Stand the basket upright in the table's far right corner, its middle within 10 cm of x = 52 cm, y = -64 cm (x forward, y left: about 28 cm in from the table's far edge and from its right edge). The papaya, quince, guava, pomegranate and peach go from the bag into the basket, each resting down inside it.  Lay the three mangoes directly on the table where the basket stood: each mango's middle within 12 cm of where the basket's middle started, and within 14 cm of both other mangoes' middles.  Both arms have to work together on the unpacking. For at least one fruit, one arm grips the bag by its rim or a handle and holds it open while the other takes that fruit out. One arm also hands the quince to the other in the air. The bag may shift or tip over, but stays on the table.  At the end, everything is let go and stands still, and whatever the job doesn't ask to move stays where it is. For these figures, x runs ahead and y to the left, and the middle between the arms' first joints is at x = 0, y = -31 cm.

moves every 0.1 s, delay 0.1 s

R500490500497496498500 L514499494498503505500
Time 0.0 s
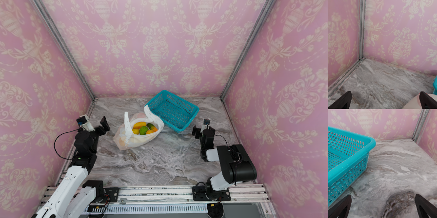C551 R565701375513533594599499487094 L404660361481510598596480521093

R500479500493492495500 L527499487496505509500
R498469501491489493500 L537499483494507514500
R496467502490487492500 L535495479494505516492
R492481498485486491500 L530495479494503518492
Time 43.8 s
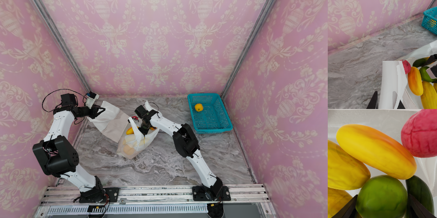C551 R460712371466593516529494595068 L405669388556555562579488439018

R501519499498501497490
R501517498498501497490
R501517498498500497490
R502517498498500497495
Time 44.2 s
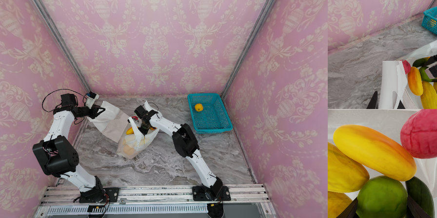C551 R460713372466593517530493595062 L405669387556556562579488439018

R502517497498500497495
R502517497498500497495
R502517497498500497505
R502517497498500497500
R502517497498500497500
R502517497498500497500
R502517497498500497500
R502517497498500497500
R502517497498500497500
R506493495500500499500
R510469493501501501500
R512446489503501503500
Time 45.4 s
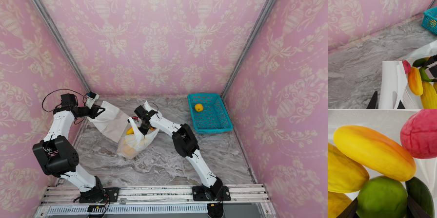C551 R460712372466593517530493595062 L405669387556556562579488439018

R514425485505501505500
R510430489506501506500
R506422485508501507500
R506424480507502507500
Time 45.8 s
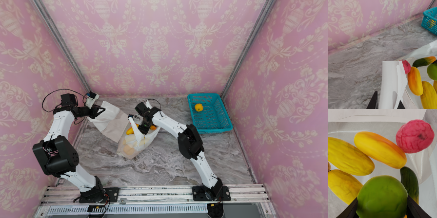C551 R463696369463591521530491595062 L405669387556555562579488439018

R509421473506503506500
R511412471507504507500
R510427480507504507500
R522429480506508507500
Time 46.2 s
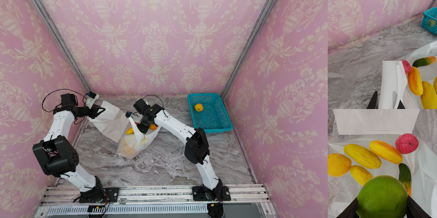C551 R464678361460588525532488594062 L405669387556555562579488439018

R535434476503512505500
R545444477501514503500
R550452479501515503500
R550464482500515503500
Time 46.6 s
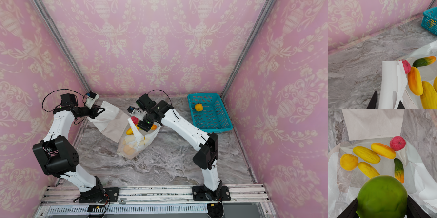C551 R473662354460586531542487590062 L405669387556555562579488439018

R552478492499515502500
R552485500499515502500
R554489507500516502500
R552490510501515503500
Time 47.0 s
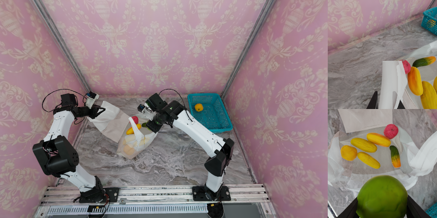C551 R487660353465588533553490584062 L405669387556555562579488439018

R549490512502514504500
R546490514502513504500
R543491519503512505500
R539493522503511505500
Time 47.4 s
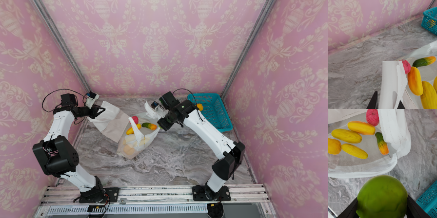C551 R503662357471589536565491575062 L405669387556555562579488439018

R538495523503511505500
R536494524504510505500
R535494524504509505500
R534494524504508505500
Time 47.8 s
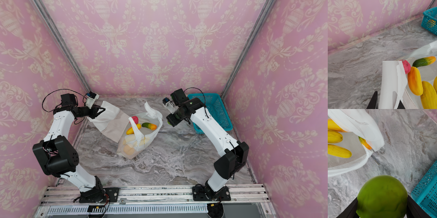C551 R515666366476590538576493565062 L405669387556555562579488439018

R533495525504508505500
R533499526503508504500
R532502526503508503500
R532506527502508503500
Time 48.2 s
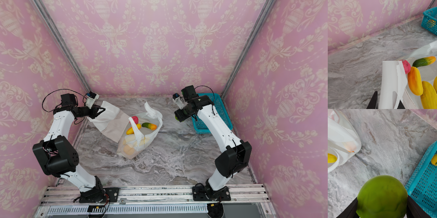C551 R527666373479589541583494555062 L405669387556555562579488439018

R533506528502508503500
R533505528502509503500
R533503528502509502500
R533500529503509502500
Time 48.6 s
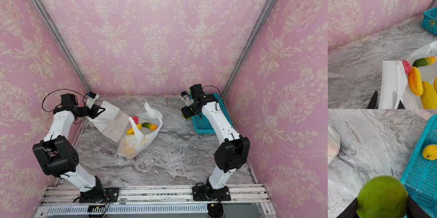C551 R539673381484590540589496545062 L405669387556555562579488439018

R533496530504509503500
R534495531504509503500
R534496531504509503500
R533497530504509503500
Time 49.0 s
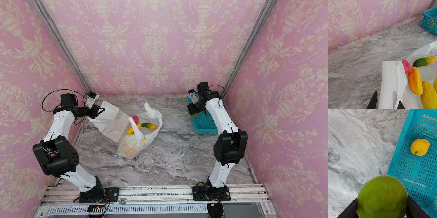C551 R550675390488591541594497535062 L405669387556555562579488439018

R534499529503510502500
R535498529503510502500
R535498529503511502500
R537499527502511502500
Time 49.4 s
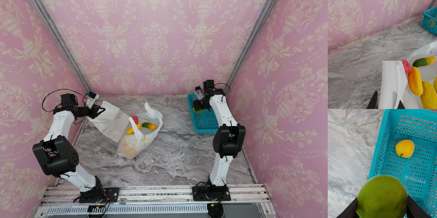C551 R561679399491590542597498525062 L405669387556555562579488439018

R537501526501511502500
R537501525501511502500
R536506523501511502500
R535510521500510502500
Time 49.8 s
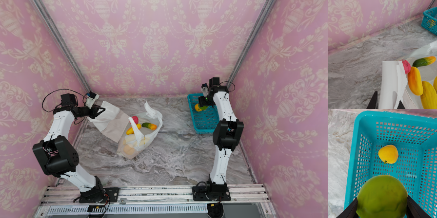C551 R572682408495590542599499514062 L405669387556555562579488439018

R533513521500509501500
R530518521501506501500
R526523519501504501500
R524525519502503500500
